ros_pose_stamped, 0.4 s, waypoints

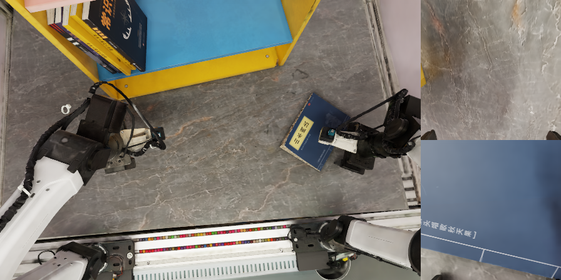R 219 -379 14, 7 19 -98, 93 -38 0, 78. L 286 204 95, 29 5 -96, -95 -11 -29, 86. Camera 142 -7 756, 18 -1 -98, -9 -100 0
right_pose: {position: {x: 0.2194, y: -0.3791, z: 0.0141}, orientation: {x: -0.826, y: -0.554, z: -0.084, w: 0.058}}
right_gripper: {position: 0.0778}
left_pose: {position: {x: 0.2859, y: 0.2045, z: 0.0953}, orientation: {x: -0.738, y: 0.658, z: -0.094, w: 0.115}}
left_gripper: {position: 0.0863}

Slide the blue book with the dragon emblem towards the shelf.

right_pose: {position: {x: 0.2320, y: -0.3397, z: 0.0185}, orientation: {x: -0.831, y: -0.546, z: -0.086, w: 0.058}}
right_gripper: {position: 0.0779}
left_gripper: {position: 0.0858}
